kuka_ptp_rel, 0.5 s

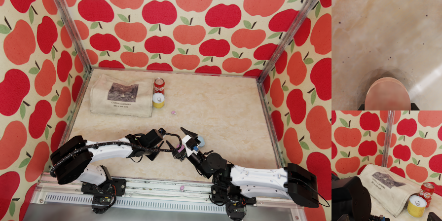R joints 75 57 18 46 28 -11, 158 -13 252, 68 72 11, 71 -69 14, 77. L joints -54 78 35 -23 -6 -16, 182 84 29, 33 -27 -90, -61 -80 1, 41. Camera -182 24 974, 54 1 -84, 6 -100 2

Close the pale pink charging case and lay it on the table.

R: GRIP(77.1)
L: PTP_REL {A1 -0.08, A2 -0.16, A3 -0.10, A4 -0.17, A5 -0.07, A6 -0.09}
L: GRIP(33.8)
